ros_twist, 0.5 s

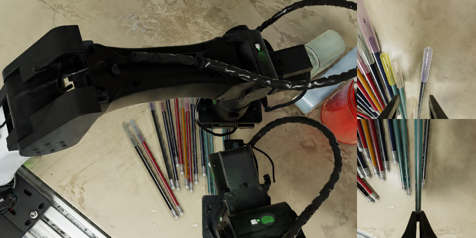R 208 -50 55, 8 9 -99, 62 -79 -2, 6. L 335 49 37, -7 -5 -100, 62 -79 -1, 39. Camera 150 14 756, 19 14 -97, 61 -79 0

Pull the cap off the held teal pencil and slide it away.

right_twist: {linear: {x: 0.013, y: 0.008, z: -0.048}, angular: {x: -0.01, y: 0.00, z: 0.00}}
right_gripper: {position: 0.000}
left_twist: {linear: {x: 0.000, y: 0.000, z: 0.000}, angular: {x: 0.00, y: 0.00, z: 0.00}}
left_gripper: {position: 0.038}
